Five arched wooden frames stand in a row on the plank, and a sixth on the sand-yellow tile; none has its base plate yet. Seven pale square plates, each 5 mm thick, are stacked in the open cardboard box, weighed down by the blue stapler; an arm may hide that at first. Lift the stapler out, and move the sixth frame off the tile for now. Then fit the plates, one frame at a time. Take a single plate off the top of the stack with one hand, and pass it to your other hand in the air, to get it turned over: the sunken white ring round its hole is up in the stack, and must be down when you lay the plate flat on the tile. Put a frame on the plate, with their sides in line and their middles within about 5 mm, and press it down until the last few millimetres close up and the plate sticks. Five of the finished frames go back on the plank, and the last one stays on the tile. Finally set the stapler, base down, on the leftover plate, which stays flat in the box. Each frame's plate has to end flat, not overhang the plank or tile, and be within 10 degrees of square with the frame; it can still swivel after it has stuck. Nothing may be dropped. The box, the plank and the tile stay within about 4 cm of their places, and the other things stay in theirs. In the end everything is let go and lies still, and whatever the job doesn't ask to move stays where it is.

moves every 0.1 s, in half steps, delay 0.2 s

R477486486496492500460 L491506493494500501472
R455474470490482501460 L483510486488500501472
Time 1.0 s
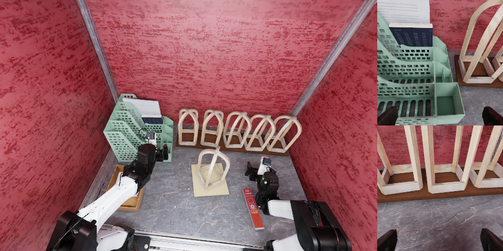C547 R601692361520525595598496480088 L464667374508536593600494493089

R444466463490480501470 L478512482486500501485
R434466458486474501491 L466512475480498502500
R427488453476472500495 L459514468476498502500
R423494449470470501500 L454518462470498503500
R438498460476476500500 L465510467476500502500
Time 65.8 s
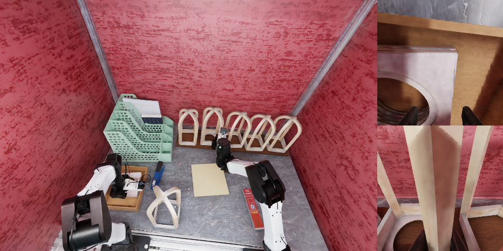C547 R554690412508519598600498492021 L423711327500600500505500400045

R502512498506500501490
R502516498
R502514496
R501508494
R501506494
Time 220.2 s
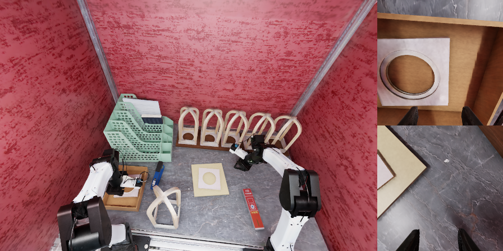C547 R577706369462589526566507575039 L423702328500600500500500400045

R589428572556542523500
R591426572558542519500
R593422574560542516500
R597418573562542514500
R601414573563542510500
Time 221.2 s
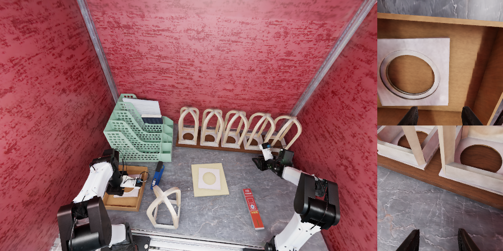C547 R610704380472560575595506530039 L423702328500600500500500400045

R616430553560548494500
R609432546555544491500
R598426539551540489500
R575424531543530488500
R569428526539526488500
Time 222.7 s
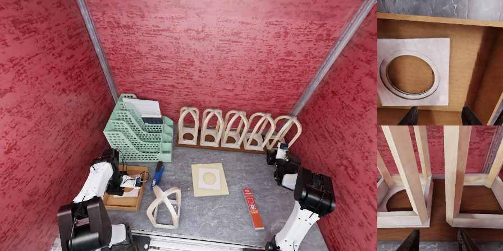C547 R635700390506526596600502493039 L423702327500600500500500400045

R537434513525512490500
R537436513523510490500
R537436513523510488500
R531442511519510490500
R521458506515506493500
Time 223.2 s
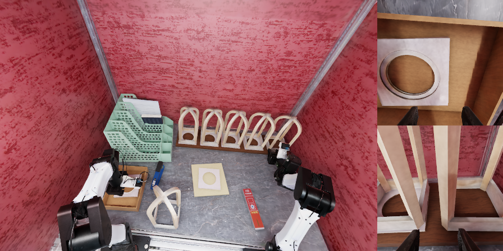C547 R637698391509523597600502490039 L423702327500600500500500400045

R508474503510504495500
R502484502506500497500
R502492500
hold
hold
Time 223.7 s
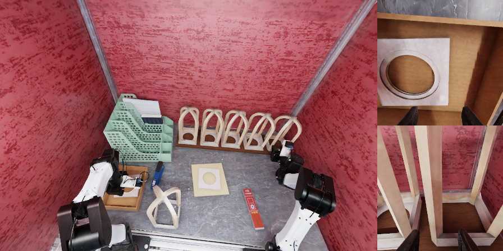C547 R640692392514515598599499486039 L423702327500600500500500400045

hold
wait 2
R498504520500496500500
R497506534500492500500
R496514543498488500500
R491528535494486503500
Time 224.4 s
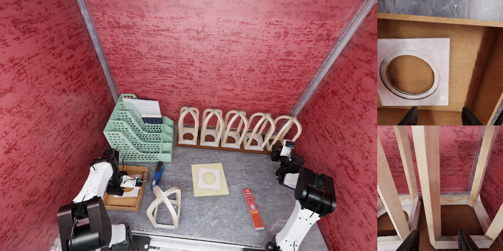C547 R642690393514513598599498486039 L423702327500600500500500400045

R488536527490486503500
R486536521490488503500
R486534519490488503500
R488532517490488503500
R490534517490490503500
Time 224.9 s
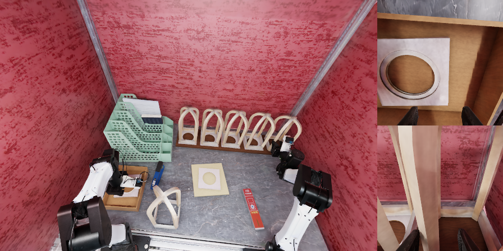C547 R643689400509510599600498491039 L423702327500600500500500400045

R490534517490490501500
R489534513490492501500
R489532507490494501500
R488530503492494501500
R490530501492496501500
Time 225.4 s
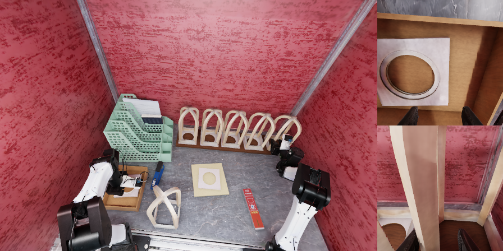C547 R642690403505511599600498495039 L423702327500600500500500400045

R490528501492496501500
R490526501492496501500
R492522501494496501500
R494516501
R496508500
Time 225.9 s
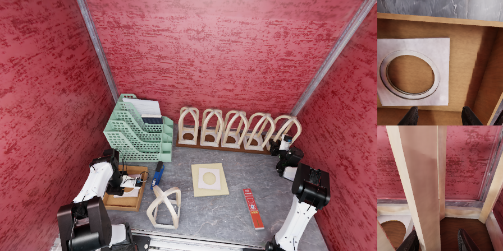C547 R642692403505513599600499496039 L423702327500600500500500400045

hold
hold
hold
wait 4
R500498500500500500461
R500498500500500500461
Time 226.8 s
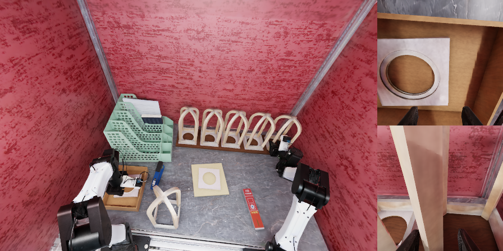C547 R642694403503515599600499497039 L423702327500600500500500400045

R502498500500502500481
R502498500500502500481
R502498500500502500481
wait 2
R497468484500498500490
R493438469500496498490
R490432439
R486428417
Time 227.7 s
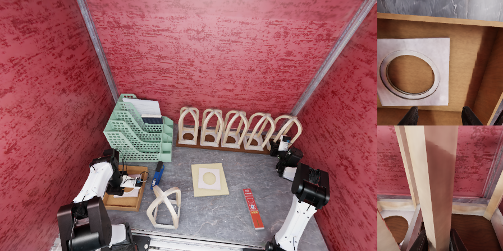C547 R641694403502515599600499498020 L423702327500600500500500400045

R490430413508494495490
R492432414511494493490
R490432415513492491490
R484434413515492489490
R480430412517490486490
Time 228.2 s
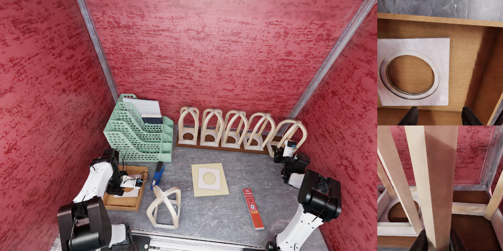C547 R639691388502522597600503497020 L423702327500600500500500400045

R478432412519492486490
R476430416521490484490
R459432428521490484490
R442432437520490482490
R431434446520490482490
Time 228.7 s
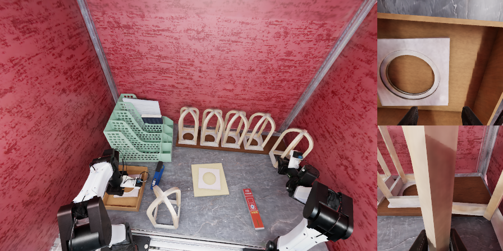C547 R636689369501524597600506497020 L423702327500600500500500400045

R420438461520492482490
R409442476521492484490
R410448484521496484490
R414450486519498486490
R420450485519502488490
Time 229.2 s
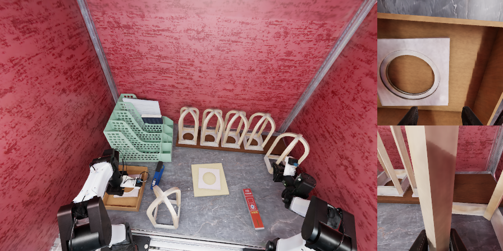C547 R622687360497523597600504502020 L423702327500600500500500400045

R424450485519504490490
R426454485519506492490
R428460485518508494490
R430462484518510496490
R430460482518510496490
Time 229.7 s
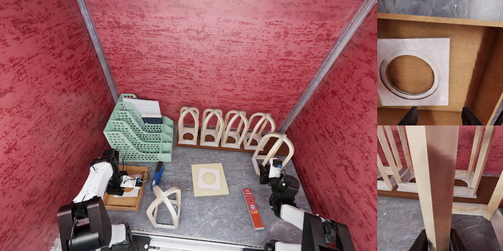C547 R602686357494522597600500507020 L423702327500600500500500400045

R432460482516510499490
R436462482516512499490
R438468482514514501490
R438474482512514501490
R442474481512514503490
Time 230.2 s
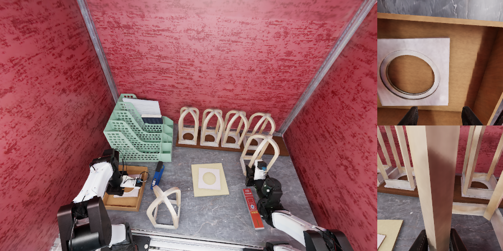C547 R583684354492520598600497509020 L423702328500600500500500400045

R444470481512514503490
R442470483515516505490
R440470486513516505490
R439468492513516507490
R437458496515516509490
